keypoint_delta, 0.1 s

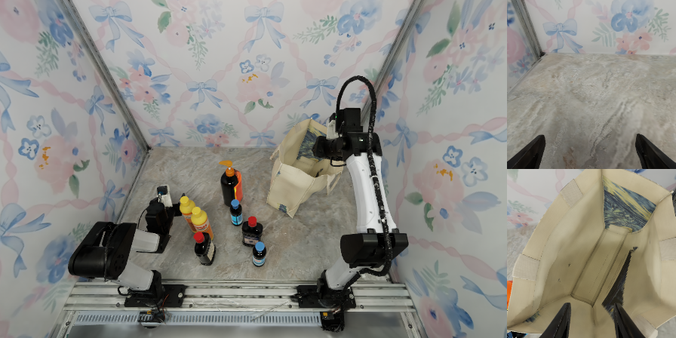R 245 547 535, -12 75 65, 98 21 -7, 39. L -349 795 489, -9 29 95, 100 2 9, 92. Camera 889, 1 78 63, 100 -1 0

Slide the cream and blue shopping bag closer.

R536503494482488505489498508 L500500500
